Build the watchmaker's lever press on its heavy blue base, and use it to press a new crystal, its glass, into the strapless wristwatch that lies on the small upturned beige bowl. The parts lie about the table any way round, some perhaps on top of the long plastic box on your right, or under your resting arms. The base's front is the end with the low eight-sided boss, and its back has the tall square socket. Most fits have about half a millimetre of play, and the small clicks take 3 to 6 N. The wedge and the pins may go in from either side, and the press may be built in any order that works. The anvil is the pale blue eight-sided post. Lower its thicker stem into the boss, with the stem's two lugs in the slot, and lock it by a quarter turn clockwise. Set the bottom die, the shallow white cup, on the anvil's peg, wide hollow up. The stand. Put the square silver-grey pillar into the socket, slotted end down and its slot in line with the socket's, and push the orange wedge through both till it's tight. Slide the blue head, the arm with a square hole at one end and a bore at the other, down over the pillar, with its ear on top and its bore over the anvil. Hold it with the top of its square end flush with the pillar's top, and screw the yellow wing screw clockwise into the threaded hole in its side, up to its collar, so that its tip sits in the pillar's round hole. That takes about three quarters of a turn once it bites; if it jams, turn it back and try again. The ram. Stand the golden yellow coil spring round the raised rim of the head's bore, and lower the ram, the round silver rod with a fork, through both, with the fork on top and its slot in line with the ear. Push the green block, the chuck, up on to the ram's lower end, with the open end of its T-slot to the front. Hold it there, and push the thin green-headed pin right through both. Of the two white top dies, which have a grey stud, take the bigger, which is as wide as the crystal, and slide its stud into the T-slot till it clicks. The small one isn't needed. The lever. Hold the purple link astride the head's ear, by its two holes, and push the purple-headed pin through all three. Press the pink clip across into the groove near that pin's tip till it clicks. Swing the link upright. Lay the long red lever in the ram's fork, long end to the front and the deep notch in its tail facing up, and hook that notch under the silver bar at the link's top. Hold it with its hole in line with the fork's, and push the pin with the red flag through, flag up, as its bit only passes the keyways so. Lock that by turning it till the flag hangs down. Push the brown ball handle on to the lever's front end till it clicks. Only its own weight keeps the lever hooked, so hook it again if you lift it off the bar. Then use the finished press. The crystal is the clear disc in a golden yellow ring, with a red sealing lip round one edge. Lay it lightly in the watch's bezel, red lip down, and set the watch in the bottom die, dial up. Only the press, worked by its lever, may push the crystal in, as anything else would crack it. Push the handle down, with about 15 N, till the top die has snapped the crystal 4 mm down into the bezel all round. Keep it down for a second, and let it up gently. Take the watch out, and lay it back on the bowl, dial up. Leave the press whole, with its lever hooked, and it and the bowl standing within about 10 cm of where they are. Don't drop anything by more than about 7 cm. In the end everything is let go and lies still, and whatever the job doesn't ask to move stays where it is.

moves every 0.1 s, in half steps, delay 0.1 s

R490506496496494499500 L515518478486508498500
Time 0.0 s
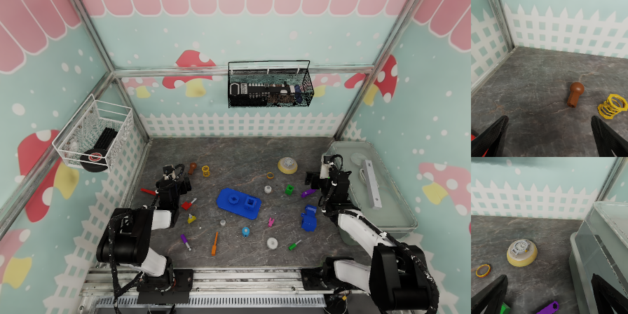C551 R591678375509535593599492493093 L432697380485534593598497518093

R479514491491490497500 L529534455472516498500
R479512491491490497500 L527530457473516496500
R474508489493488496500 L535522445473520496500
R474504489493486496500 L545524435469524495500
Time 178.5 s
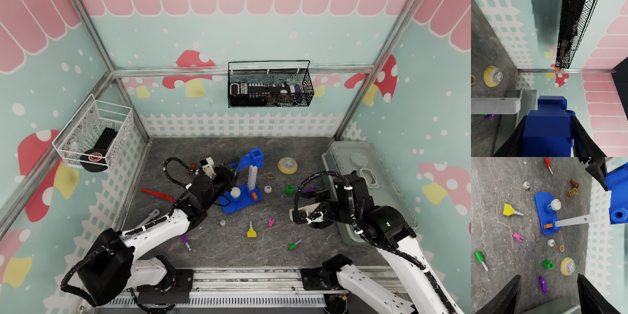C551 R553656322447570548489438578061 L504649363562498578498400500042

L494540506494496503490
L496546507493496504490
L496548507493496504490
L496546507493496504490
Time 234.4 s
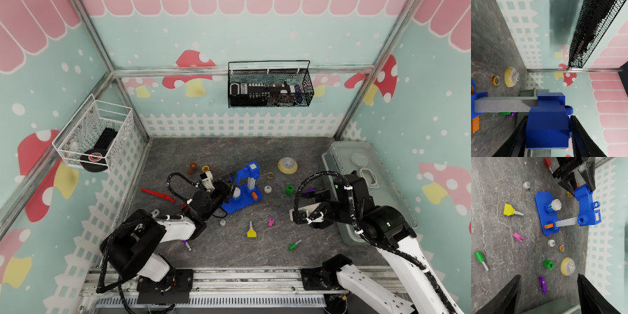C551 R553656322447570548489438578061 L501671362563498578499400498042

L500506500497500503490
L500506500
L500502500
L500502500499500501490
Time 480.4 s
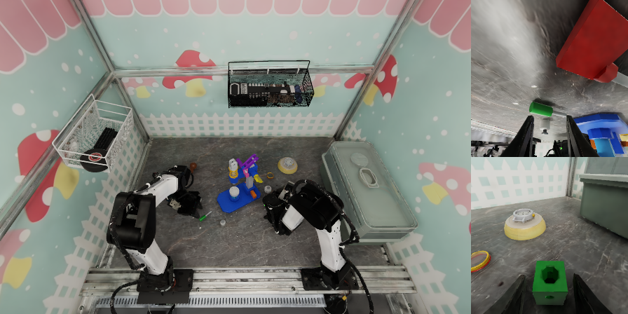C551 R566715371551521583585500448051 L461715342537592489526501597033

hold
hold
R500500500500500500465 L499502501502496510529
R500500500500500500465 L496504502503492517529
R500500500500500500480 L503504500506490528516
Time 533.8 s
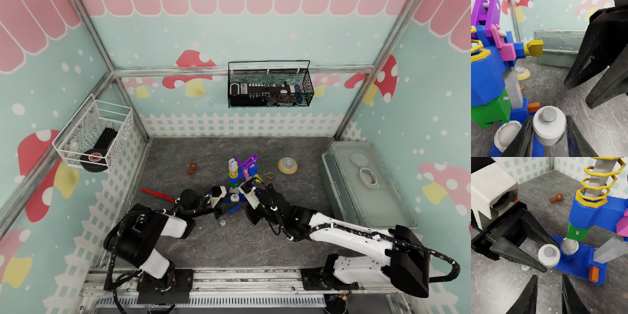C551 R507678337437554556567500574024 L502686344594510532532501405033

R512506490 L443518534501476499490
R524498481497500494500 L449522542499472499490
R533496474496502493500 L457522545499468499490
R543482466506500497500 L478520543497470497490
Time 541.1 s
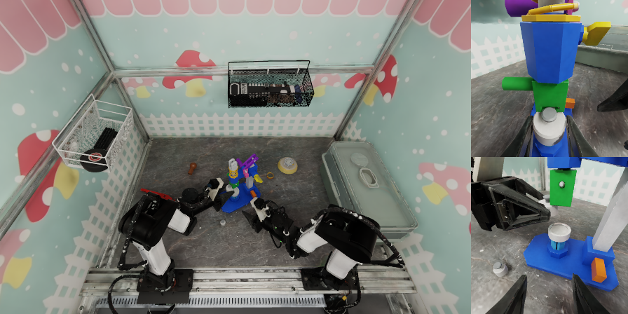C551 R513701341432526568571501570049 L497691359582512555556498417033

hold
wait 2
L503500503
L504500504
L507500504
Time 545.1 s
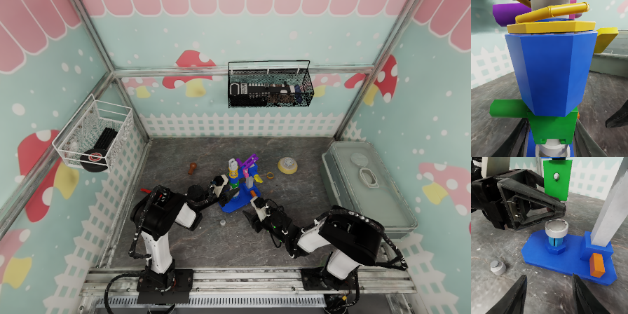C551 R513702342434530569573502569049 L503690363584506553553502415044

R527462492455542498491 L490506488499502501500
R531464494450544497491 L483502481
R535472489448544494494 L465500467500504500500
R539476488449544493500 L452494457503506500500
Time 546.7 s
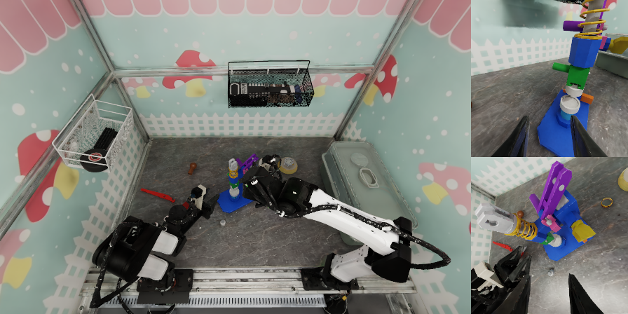C551 R513657343472572564591541493041 L480688353559509580581494441043

R542466476456534494500 L421540505475438501500
R532474484466526495500 L421540505476440499500
R522478491474518498500 L421542502477440501500
R524496490480512495500 L421544502477440501500
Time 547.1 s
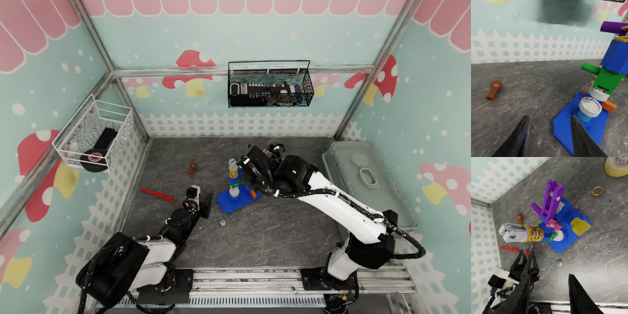C551 R513645343477580555586543472041 L471689355533515593594488468043

R525508488484508493500 L421540502479440499500
R525516485487504490500 L421534505482442499500
R522514488491502492500 L421528508483442498500
R520512491493502493500 L425522509486442498500
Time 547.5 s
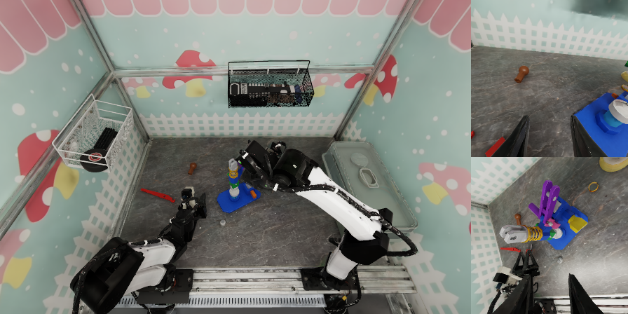C551 R514644343479583552585542468041 L461694355509524597599486495043

R518510492494502494500 L429522507486442498500
R515508493494502494500 L429528505486444498500
R511506494 L428534503484444499500
R507504496 L426540502483444500500
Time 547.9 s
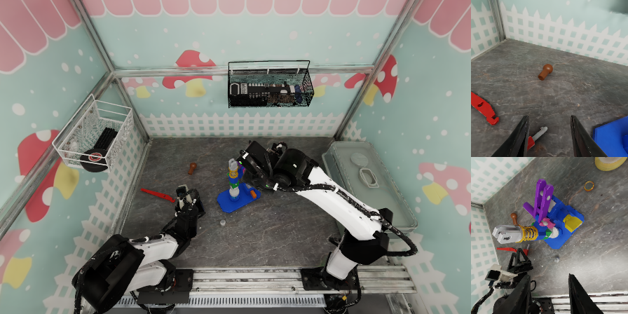C551 R515645342481584550585539466041 L453696358485530594597484520043

L426538502483442500500
L425538500483442500500
L424540496483442500500
L422542492483442500500
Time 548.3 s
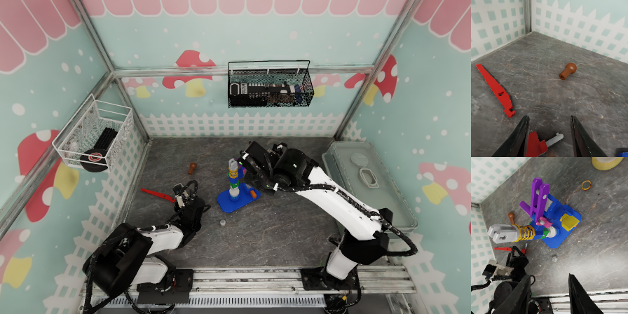C551 R516646342482585550586538465041 L445700360464537586589484544043

L423544490482442502500
L425542489482442505500
L426540485482442505500
L429540482480442506500
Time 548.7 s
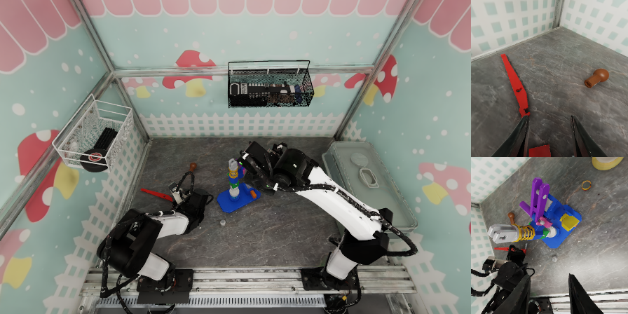C551 R516646342482585550586538465041 L438704362447543573576485563043

L429538479480442506500
L432534479480446506500
L436530475480450509500
L448522470482462510500
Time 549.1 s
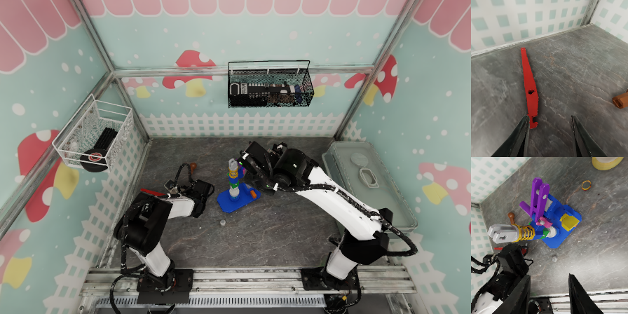C551 R516646342482585550586538465041 L429710365430549552554488583043

L457518470482468510500
L458514471483472512500
L458512477485474510500
L463510481486478512500
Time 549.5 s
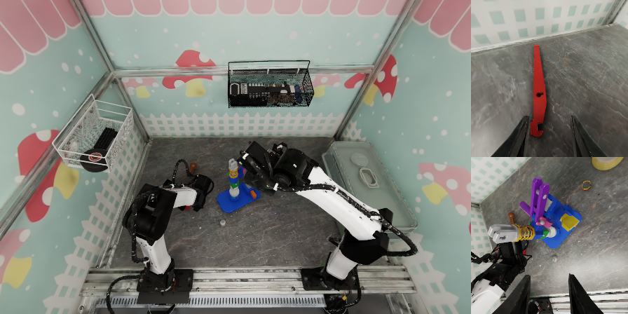C551 R516646342482585550586538465041 L426712365424552540541491591043

L468506484486482512500
L473506488488486510500
L476504488488488510500
L476504482488492510500
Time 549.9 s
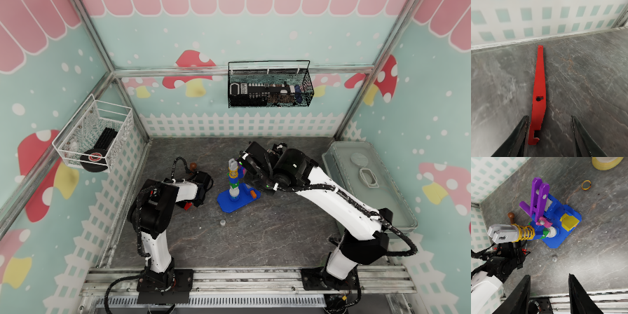C551 R516646342482585550586538465041 L424713366422553534535491593043

L478506479486494512500
L480506478486496512500
L480506478486496512500
L481504479488496513500
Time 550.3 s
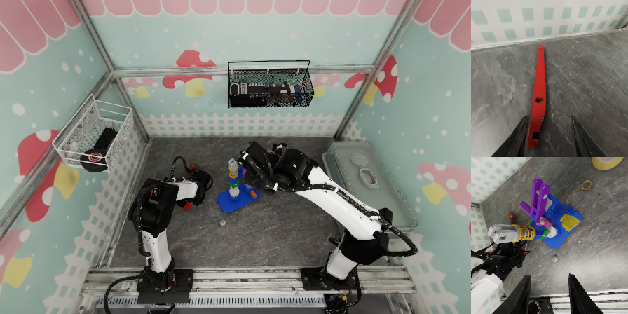C551 R516646342482585550586538465041 L423713366422553533533491594043

L484502482489496512500
L487500488495498509500
L493496496
L496496499
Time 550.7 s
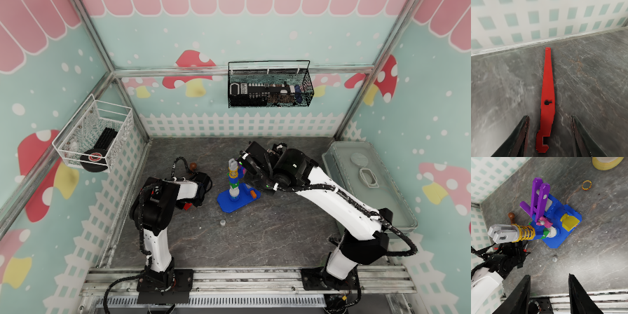C551 R516646342482585550586538465041 L421714364419551529532497595043

hold
hold
hold
hold
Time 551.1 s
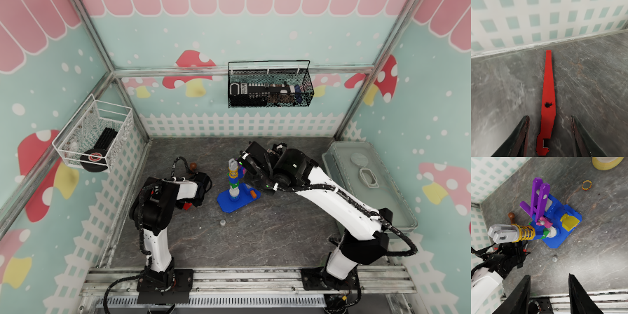C551 R516646342482585550586538465041 L421713364418550529532497595043

L490508510
L481514517501504499500
L478516520
L481518517
L485516519
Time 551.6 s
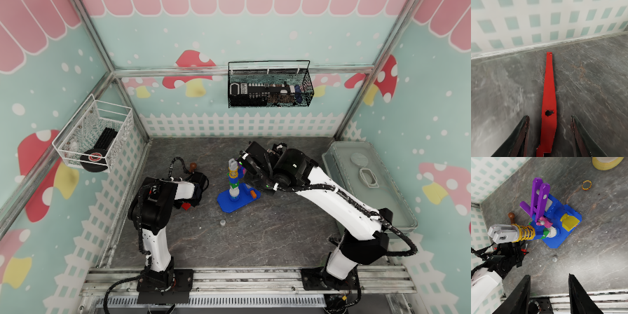C551 R516646342482585550586538465041 L418714365418550529531497595043

L488518516
L490518510
L493518507
L493518504497502497500
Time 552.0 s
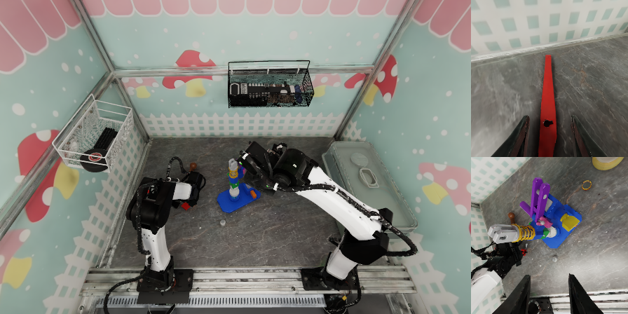C551 R516646342482585550586538465041 L415715366418549529532497595043

L489520503
L487522502
L493520502496500496500
L500518503496502496500
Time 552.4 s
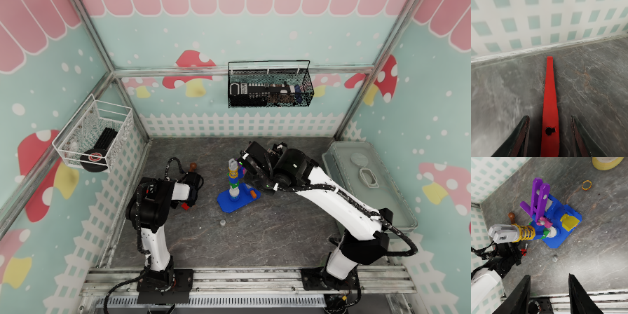C551 R516645342482585550586539465041 L413716366417548529531497595043

L504514504497502494500
L504510507500502494500
L504510507500502494500
L504510507500502494500
L504510507
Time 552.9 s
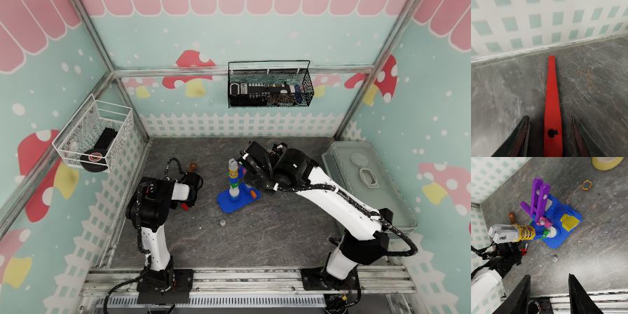C551 R516645342482585550586539465041 L412717366417549528531498595043

L506508506
L504504504
L502500504
L502498504
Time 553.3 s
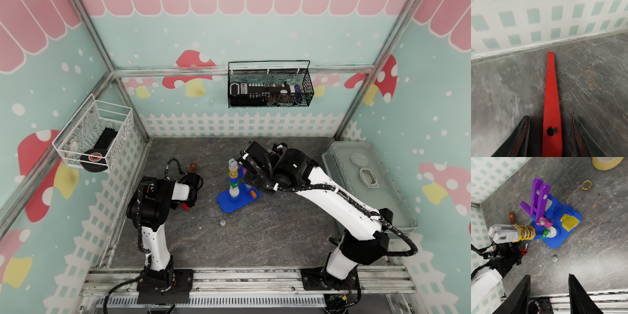C551 R516645342482585550586539465041 L412719366418551528532498595043

L502498504
hold
hold
hold
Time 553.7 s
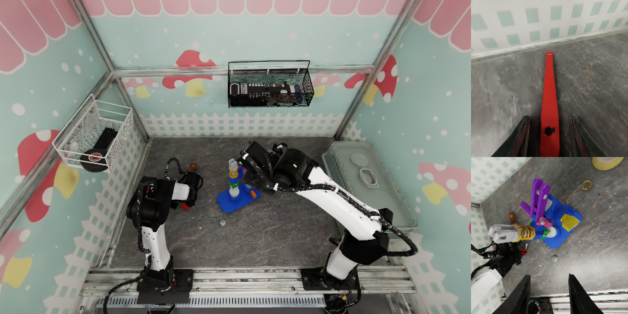C551 R516645342482585550586539465041 L413719367419551528532498595043

L500500500499500501466
L500500500499500501466
L500500500499500501481
L500502497499500499489
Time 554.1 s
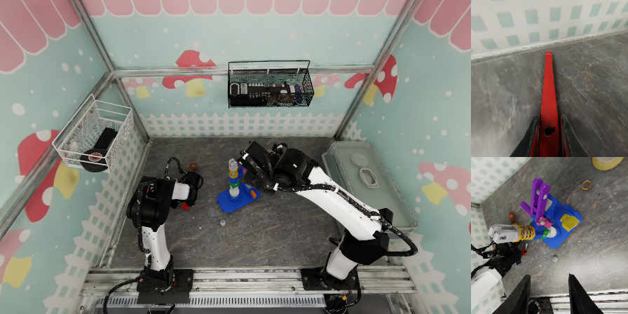C551 R516645342482585550586539465041 L413718367418550529532498595020

L498502496500500500489
L498502496500500500489
L498502496
L500502497
L498502496
L498502496
L498502496
L498502496
L501502496
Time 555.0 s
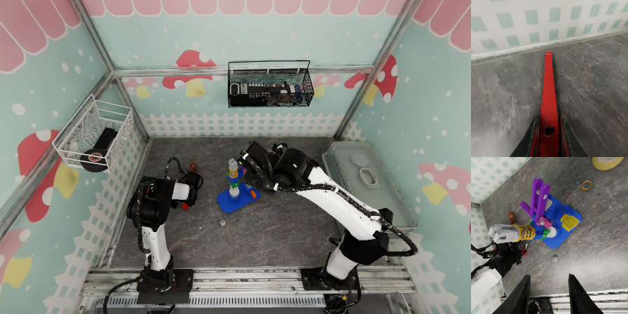C551 R516645342482585550586539465041 L413718367418550529532498595021

L501504496
L501504496
L501502496
L501502496
L500502494
L501502496
R486488503507494504500 L498484493496500502490
R472476506513488507500 L498464493493500502490
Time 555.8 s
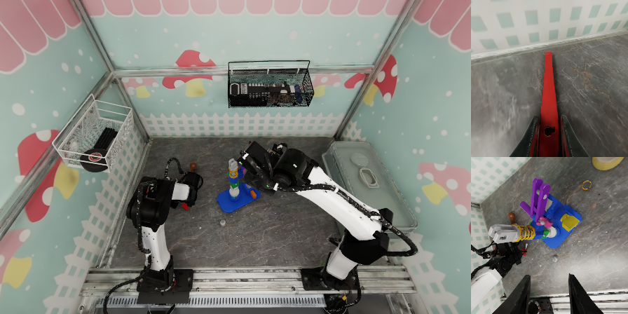C551 R516645342482585550586539465041 L413718367418550529532497595021

R453454505520480514500 L503436494497504506490
R441436504527472518500 L509406503504508510490
R438430501527472518500 L524386507512516517490
R441428499527474518500 L538384503513524524490
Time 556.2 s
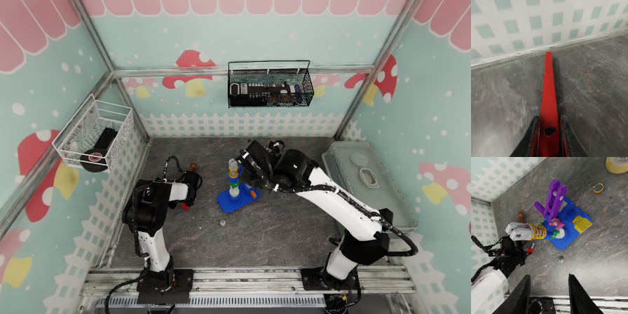C551 R512643343476582553586543472041 L412715365419551527532501595021

R452438498523478516500 L540400496512524528490
R462454497519482512500 L542404493513526532490
R470460496516486510500 L545400496518526534490
R476466493512488508500 L538408501519522529490
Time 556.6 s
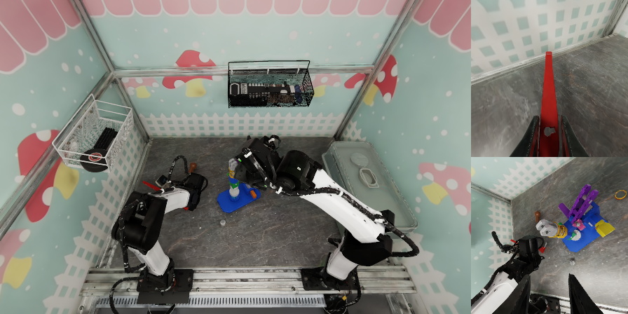C551 R506636343465574558585551485041 L420704363421545540546501589021

R480472495509490505500 L544402503522524529490
R484476496509492505500 L548400499525524529490
R487478496506494506500 L538414501522518524490
R487482496506494506500 L544408500525520523490
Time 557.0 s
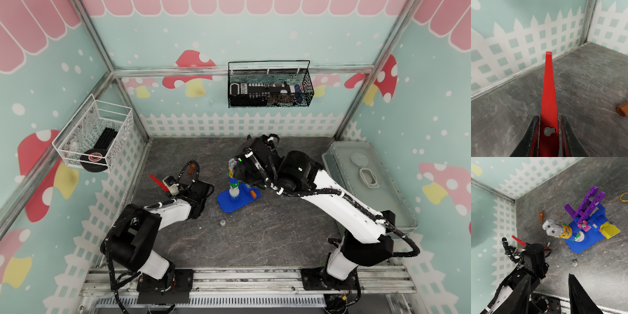C551 R504634343463572559584553489040 L429695361425534558562504578021

R489482495504494504500 L548404496525522523490
R489482495504496504500 L538416495522516521490
R493486496504496504500 L547406495526520519490
R496494499 L549400492527522521490
